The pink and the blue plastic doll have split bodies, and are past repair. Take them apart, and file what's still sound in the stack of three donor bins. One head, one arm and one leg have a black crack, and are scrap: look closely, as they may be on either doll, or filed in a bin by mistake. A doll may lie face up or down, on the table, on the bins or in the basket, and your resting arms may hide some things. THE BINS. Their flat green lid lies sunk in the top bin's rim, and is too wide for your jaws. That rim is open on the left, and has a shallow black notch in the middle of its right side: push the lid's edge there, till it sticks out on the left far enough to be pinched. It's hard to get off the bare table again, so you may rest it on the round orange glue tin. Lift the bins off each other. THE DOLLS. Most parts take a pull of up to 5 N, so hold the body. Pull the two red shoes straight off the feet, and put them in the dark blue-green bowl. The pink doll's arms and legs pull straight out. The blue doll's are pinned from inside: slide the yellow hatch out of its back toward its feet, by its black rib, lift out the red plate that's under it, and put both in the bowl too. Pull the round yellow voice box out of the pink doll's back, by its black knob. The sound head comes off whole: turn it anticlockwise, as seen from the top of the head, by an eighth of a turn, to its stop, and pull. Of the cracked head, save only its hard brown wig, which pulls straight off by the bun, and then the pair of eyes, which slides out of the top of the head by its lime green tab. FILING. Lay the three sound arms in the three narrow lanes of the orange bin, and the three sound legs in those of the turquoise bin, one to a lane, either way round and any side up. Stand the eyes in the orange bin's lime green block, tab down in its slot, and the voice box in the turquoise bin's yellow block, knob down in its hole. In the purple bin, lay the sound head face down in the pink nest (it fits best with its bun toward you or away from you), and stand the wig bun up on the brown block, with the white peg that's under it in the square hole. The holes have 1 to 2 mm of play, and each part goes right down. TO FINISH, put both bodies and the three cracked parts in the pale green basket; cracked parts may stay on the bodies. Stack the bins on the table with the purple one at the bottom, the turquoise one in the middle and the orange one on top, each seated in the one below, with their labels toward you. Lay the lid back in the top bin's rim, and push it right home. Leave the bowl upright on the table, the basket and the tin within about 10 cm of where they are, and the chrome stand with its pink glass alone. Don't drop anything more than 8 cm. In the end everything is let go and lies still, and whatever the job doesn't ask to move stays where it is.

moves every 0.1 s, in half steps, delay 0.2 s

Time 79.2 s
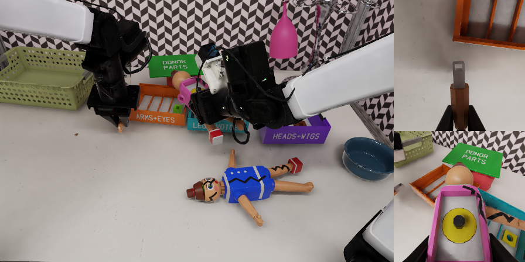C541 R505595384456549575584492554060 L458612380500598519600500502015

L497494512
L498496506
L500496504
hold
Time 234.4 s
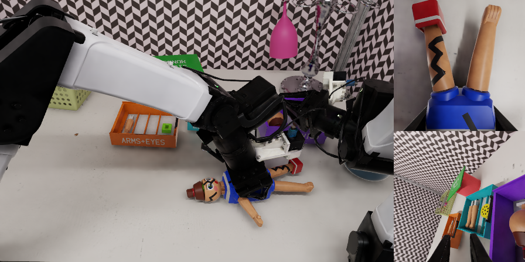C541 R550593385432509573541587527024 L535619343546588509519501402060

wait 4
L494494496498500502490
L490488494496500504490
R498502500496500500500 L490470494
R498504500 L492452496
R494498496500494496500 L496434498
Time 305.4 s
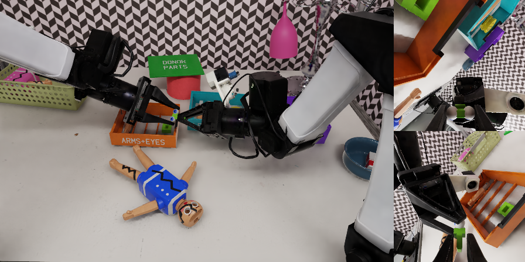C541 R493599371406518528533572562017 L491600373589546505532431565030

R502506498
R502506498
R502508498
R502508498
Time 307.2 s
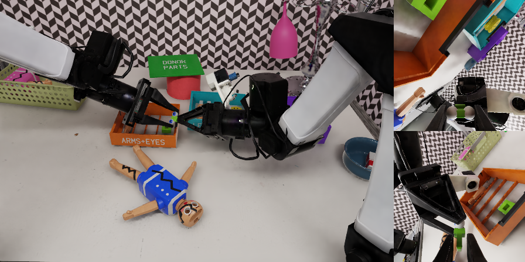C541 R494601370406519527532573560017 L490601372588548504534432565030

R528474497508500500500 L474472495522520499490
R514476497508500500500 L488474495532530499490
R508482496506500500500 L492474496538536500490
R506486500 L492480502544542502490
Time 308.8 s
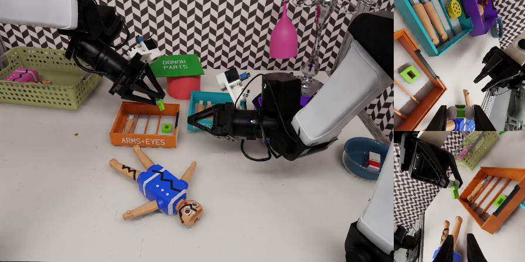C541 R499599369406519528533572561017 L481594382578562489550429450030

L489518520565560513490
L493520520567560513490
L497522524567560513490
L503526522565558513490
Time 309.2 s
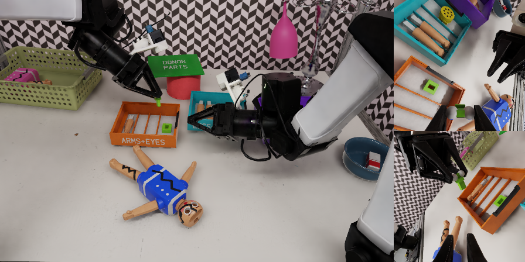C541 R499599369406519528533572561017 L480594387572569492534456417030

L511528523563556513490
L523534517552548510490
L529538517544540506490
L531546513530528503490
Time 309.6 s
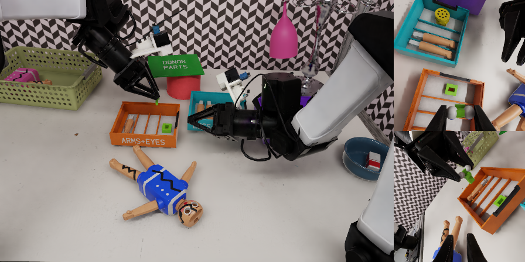C541 R499599369406519528533572561017 L480597389566575497511486402030

L528554507520518503490
L520560503508510502490
L514560501502506502490
L508556502
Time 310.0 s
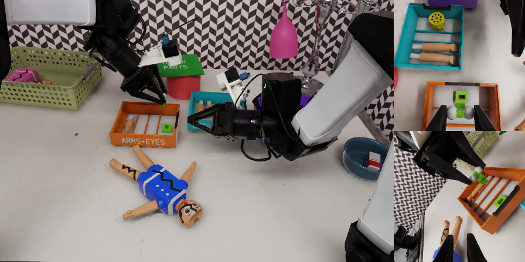C541 R499599369406519528533572561017 L483601390564577499500499400030

L506556496
L506550494496502500490
L504542494
L506530496
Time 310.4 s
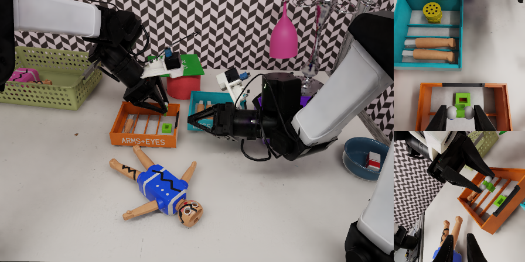C541 R499599369406519528533572561017 L484608390563577499499500400030

L506524496
L506522496
L504522494494502500490
L504522494494502500490
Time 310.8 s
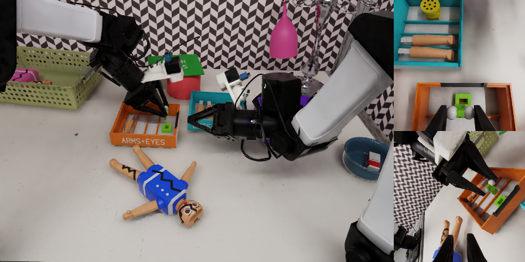C541 R499599369406519528533572561017 L484609391564577500499501400030

L504520494494502500490
L504516494494500500490
L504508494
L504500496
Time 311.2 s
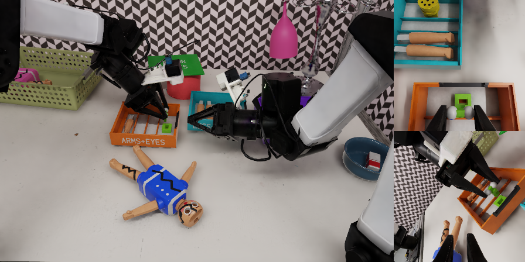C541 R499599369406519528533572561017 L484612390563578498498499400030

L504498496
L504498496
L502498496
hold
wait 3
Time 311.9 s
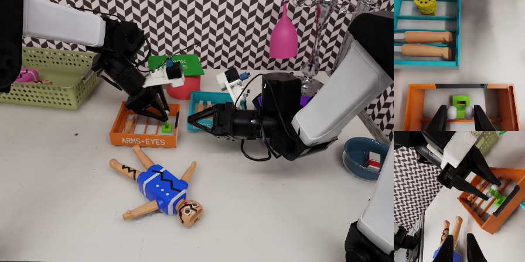C541 R499599369406519528533572561017 L484612390563578498498499400030

hold
L502500502
L502502502
L502506502
L502508502500502500490
L502508502
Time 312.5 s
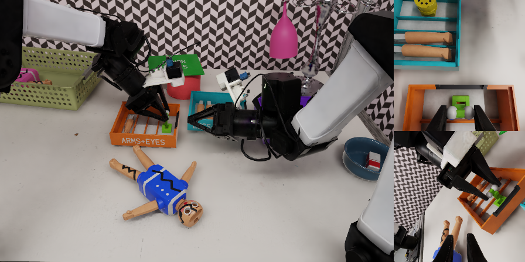C541 R499599369406519528533572561017 L484612390564577498498498400030

L502508500
L500506502
L502504502
L502504502
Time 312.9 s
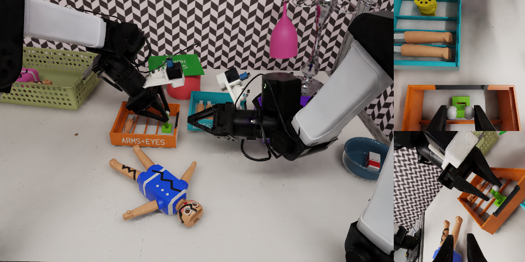C541 R499599369406519528533572561017 L484613390564577497498498400030

hold
hold
L500496502
L500494502
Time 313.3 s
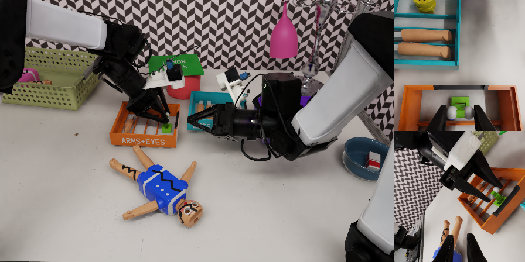C541 R499599369406519528533572561017 L484614390563577496498497400030

L500494502
L500496502
hold
hold
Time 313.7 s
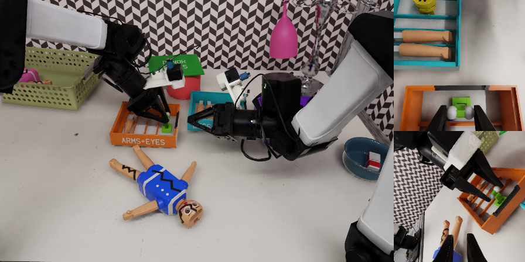C541 R499599369406519528533572561017 L485613390564577497498498400030

hold
hold
L498500498
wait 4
L498502498
L498504498
L498508496498500502490
L498514494
L496518492496500502490
L496522492494500504490
L496522492494500504490
L496522494
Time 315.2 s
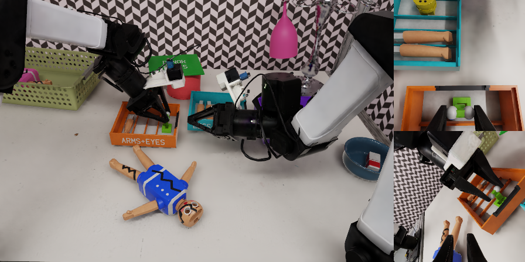C541 R499599369406519528533572561017 L485614390563577497498498400030

L498520496
L498518496
L498518496
L498518496
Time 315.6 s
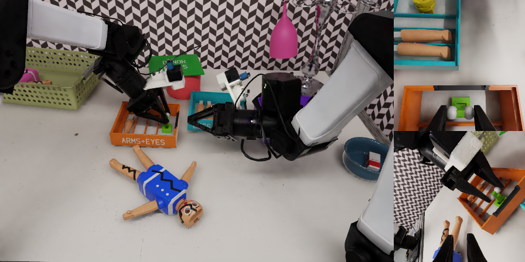C541 R499599369406519528533572561017 L484614390563577496498497400030

L498518496
L498516496
L498512496
L498508498
L498504500
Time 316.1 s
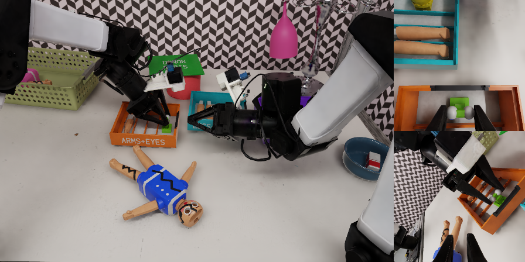C541 R499599369406519528533572561017 L484616389563578495497495400030

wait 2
L498502504502500500490
L500504506504500498490
L500508506
L500512504506500498490
L500510504
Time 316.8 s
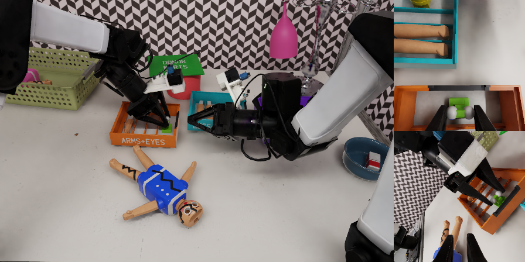C541 R499599369406519528533572561017 L484617389563578495497496400030

L500506502
L500502504
L500502504
L498502504
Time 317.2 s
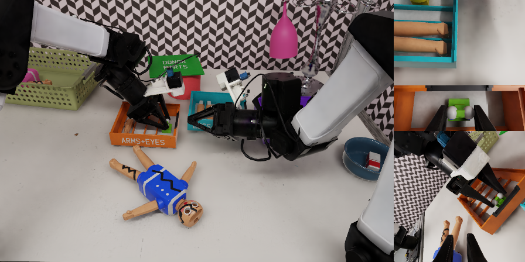C541 R499599369406519528533572561017 L484618389564577496497496400030

L500502504
L500502504504500500514
L500502504504500500510
L498502504504500500509
L502494506
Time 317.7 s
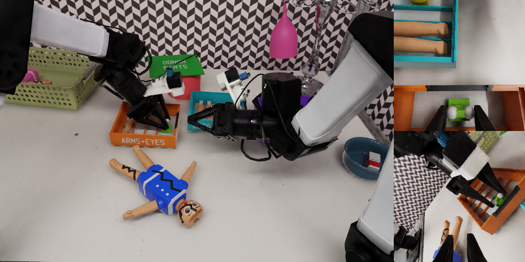C541 R499599369406519528533572561017 L484619388563577495497496400040

L502490508
L502492506
L502492504
L502492502
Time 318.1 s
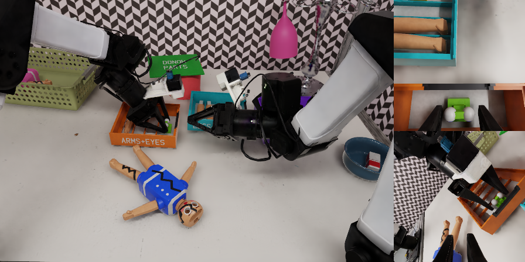C541 R499599369406519528533572561017 L484619389563578496497497400040

L502492502
L502492502
L502492502
L502492502
L502492502
L502492502
L502492502
L502492502
L500494502
L500494500
L500496500
L500496500
L500496500
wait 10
L500492498
L498488498
L498476496
L498470494498500502500
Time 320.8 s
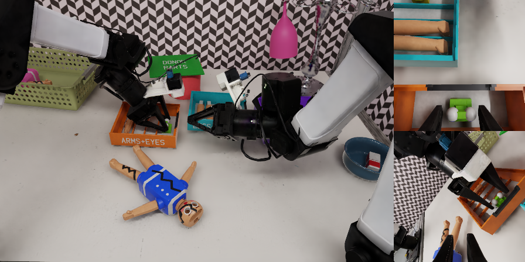C541 R499599369406519528533572561017 L484618389563577497497499400040

L498460494
L498454494496500502500
L497454488494504502500
L497454484494506502500
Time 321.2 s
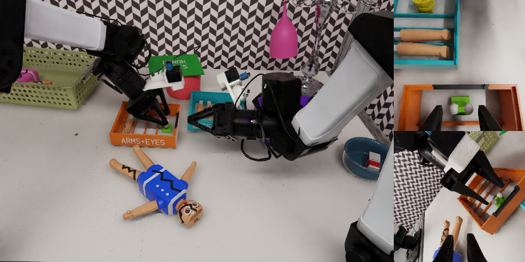C541 R499599369406519528533572561017 L484612390564577498497499400040

L494458464496516500500
L490458446496526498500
L486466415496540496517
L481472393496550494517
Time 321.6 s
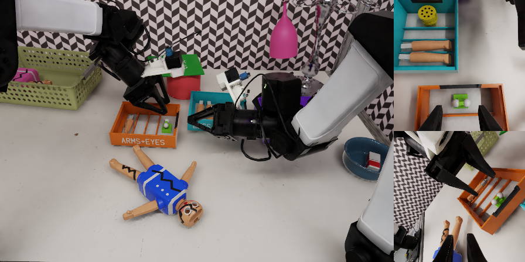C541 R499599369406519528533572561017 L484604388563577495492500400040

L476486369494560494524
L471502347492566494515
L471516343488568493522
L471520343488566493515
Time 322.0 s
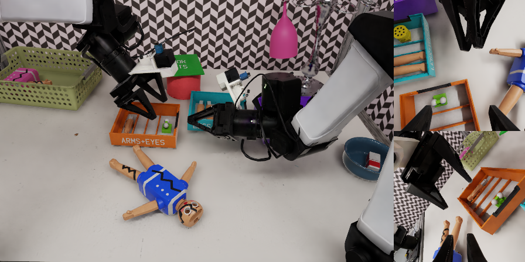C541 R499599369406519528533572561017 L481598373562576481467503406070

L476520365488558493513
L477516381488548495506
L484512413488534497500
L485512435488524499500
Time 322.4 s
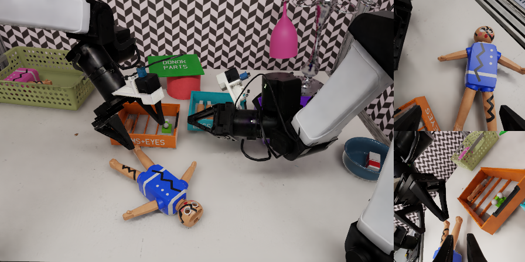C541 R499599369406519528533572561017 L478600353555574461441502419090

L488510457488514499500
L487512467488508501500
L489510471488504503500
L491510474486502503500
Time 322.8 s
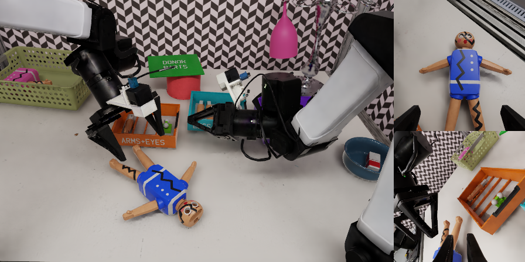C541 R499599369406519528533572561017 L477600348553573457434504425090

L491508474486502503500
L491510474486502505500
L493508478488500503500
L497506486492500502500
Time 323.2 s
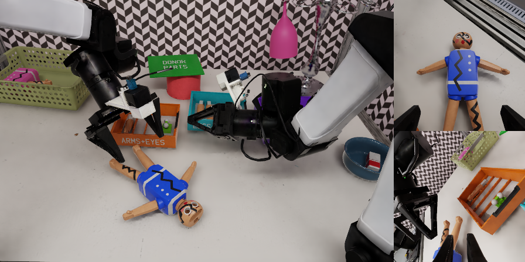C541 R499599369406519528533572561017 L477600347552572455433502426090

L498504492
hold
hold
hold
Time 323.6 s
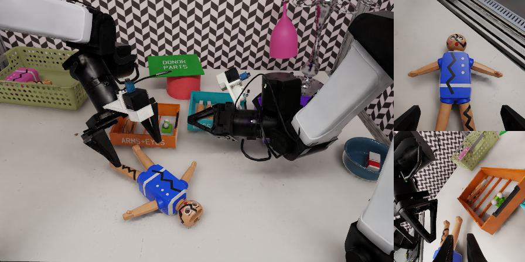C541 R499599369406519528533572561017 L476601345551571452433499426090

hold
L512508505
L522514509504500500500
L528528507
L532544507
L526558503
L524566501
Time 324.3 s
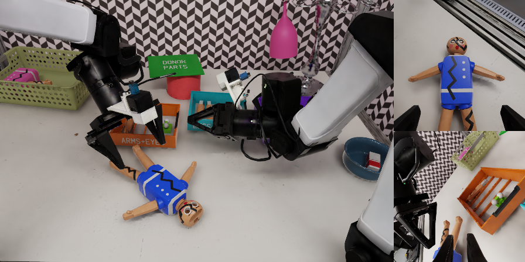C541 R499599369406519528533572561017 L479602344551572452431500427090

L522566503
L524564505502496498500
L522560505
L520558503500498500500
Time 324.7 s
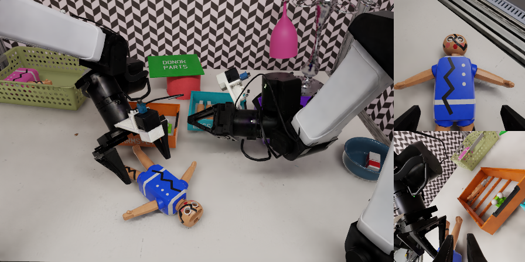C541 R499599369406519528533572561017 L481610341550571451431499427090

L518548503
L516540505
L510528508
L508520510
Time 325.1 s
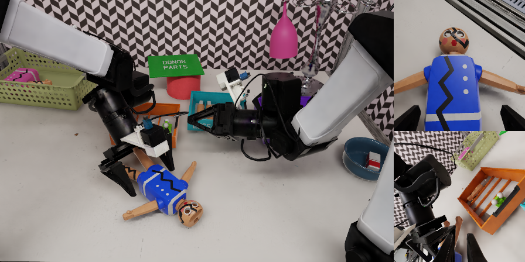C541 R499599369406519528533572561017 L483616339550571450431498428090

L507516512
L506516510
L506516510
L506516508
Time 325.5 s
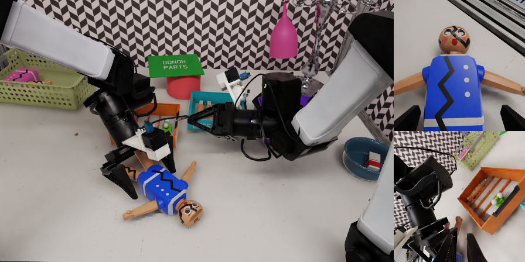C541 R499599369406519528533572561017 L483616339550571451431499428090

L504514508
L504508506
L502504504
hold
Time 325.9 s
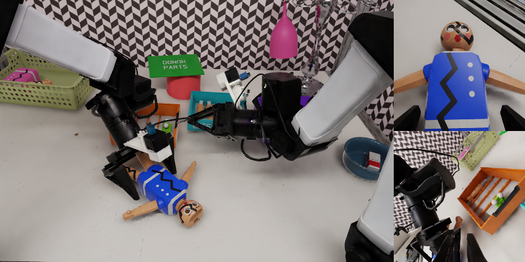C541 R499599369406519528533572561017 L484618340550571451432499427090

hold
hold
hold
L500500500500500500460
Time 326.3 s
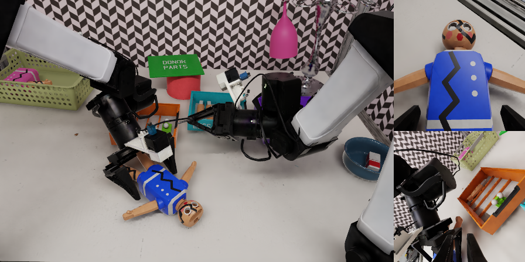C541 R499599369406519528533572561017 L484619340551571452432499427090

L500498500500500500460
L500498500500500500460
L498500500500500500460
L498500500500500500460
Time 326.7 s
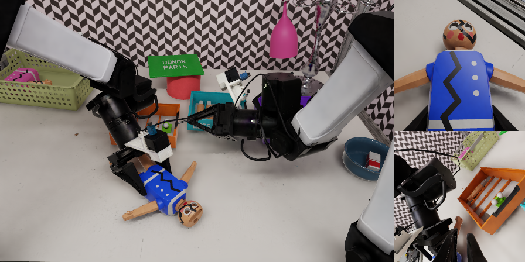C541 R499599369406519528533572561017 L484619340551571452432499427060

L498498500500500500460
L498500500
L500500500
L498500500
L500500500
L496490496496500502490
L494482490494500504490
L494462492494500504490
L496444492
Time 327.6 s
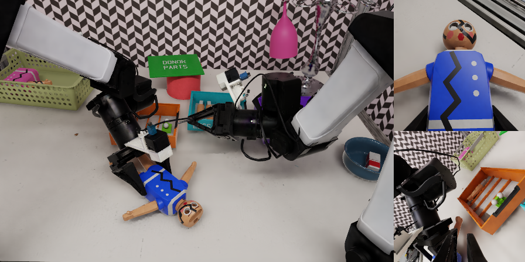C541 R499599369406519528533572561017 L484619340551571452432499427060

L498426496
L502412498
L504402498496494498490
L504396498496490498490
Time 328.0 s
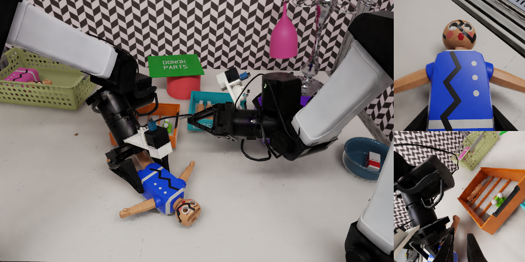C541 R499599369406519528533572561017 L483615340548572449432494427060

L500400498488476503490
L498408498480466507490
L494416498467452513490
L492418504459442516490
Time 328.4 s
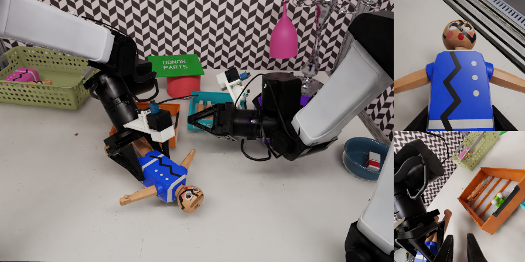C541 R499599369406519528533572561017 L483607341548572450437489423060

R500502498 L492416508451432516490
R500502496500498500500 L494414510449428516490
R506504490500496498500 L496412508445426516490
R515504485498494498500 L498414508443426515490
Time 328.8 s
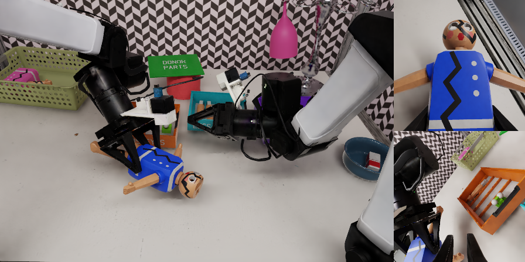C541 R499599369406519528533572561017 L479604342552570451465465413060

R537506474500494494500 L498418508441426513490
R558512463503494488500 L498420508441428513490
R570510447511496480500 L496422508439428513490
R575508439519496473500 L496424506437428513490
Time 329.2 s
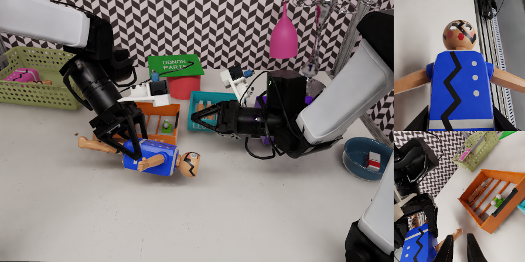C541 R503596369406519529533570564017 L477599345560565453503440420060

R551500432536496464500 L496426506435430511490
R531498431546496456500 L494430504434430509490
R499506432554496450500 L494432504432432509490
R479516437556498447500 L492434504432432509490
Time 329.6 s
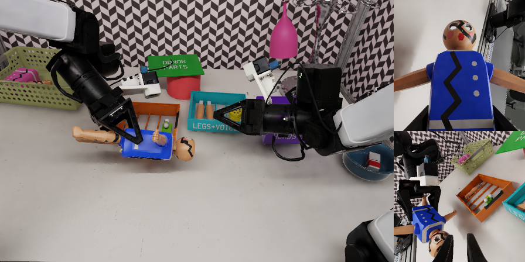C541 R513588362409522535541549577017 L474596347567560457535423447060

R458524446557498445500 L494434506432434507490
R454526460557502445500 L494434506432434507490
R443526469556504447500 L494436508430436505490
R435516479558506451500 L494438508430438503490
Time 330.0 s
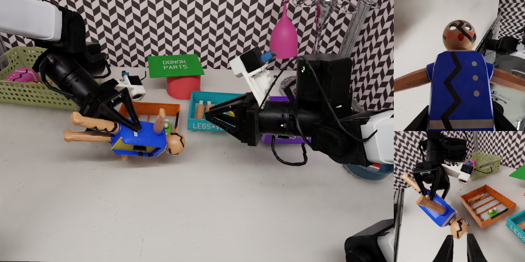C541 R504582351411526537541511591017 L471594349574555461556418490060

R420506490556504458500 L494442510428438503490
R414504500552504464500 L492442510428440501490
R421518512539504470500 L491444512430442499490
R431520521531506477500 L491446514432442499490
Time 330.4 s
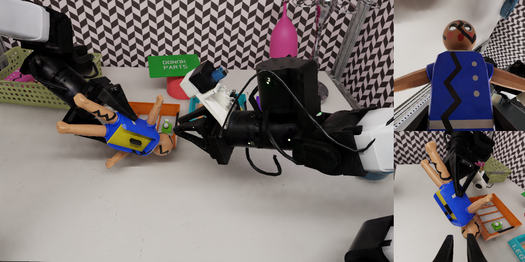C541 R490583343414534539533479592017 L468592350580549465560428536060

R455514526521508487500 L493450514436446497490
R469510523514506493500 L493454516440450495490
R483502515510504496500 L495460514452458492490
R490498510508504498500 L497466512460464490490
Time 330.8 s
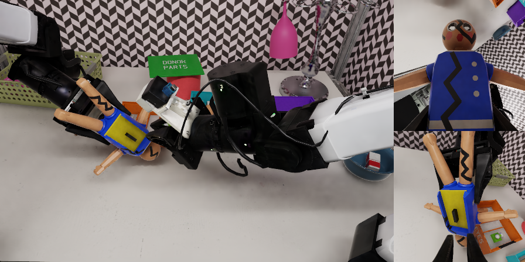C541 R481587345418538543531466589017 L465592352585544471549451572060

R492498504 L500470508474474489490
R492502502 L504470506484480489490
R492502502 L506464506495486488490
R494504502 L506460506501490486490
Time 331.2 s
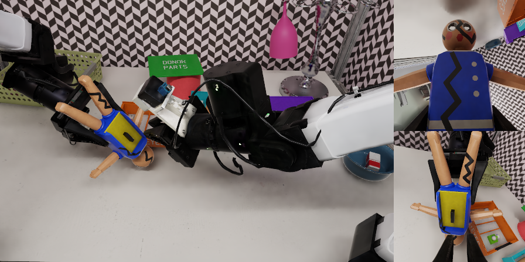C541 R481586346418537545532465588017 L464594352588541475540467586060

R494504502 L506456506505492486490
L506456506505494486490
L506456506505494486490
L506456506505494486490
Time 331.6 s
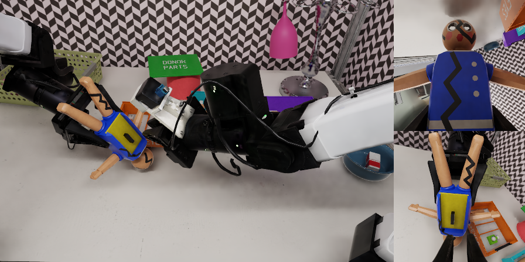C541 R480587346419537546532463587017 L464594352588540475539469587060

L506458504505494488490
L504466502504496490490
L504480502500498494490
L502494500
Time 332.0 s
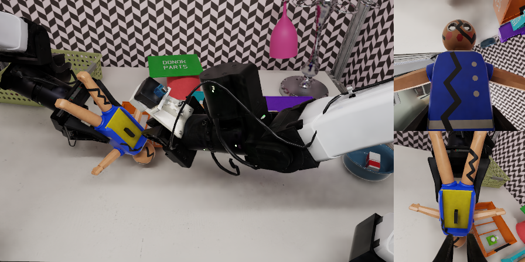C541 R480587346419537546533463587017 L465590353591537479535464587060

hold
hold
L500504504
L500504502
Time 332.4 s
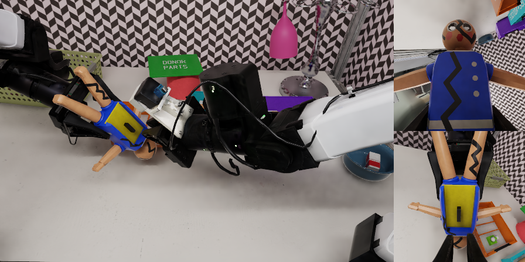C541 R480587346419537546533463587017 L465588353591535479534465587060

L500506502
L500506500
L500506500
L500506500
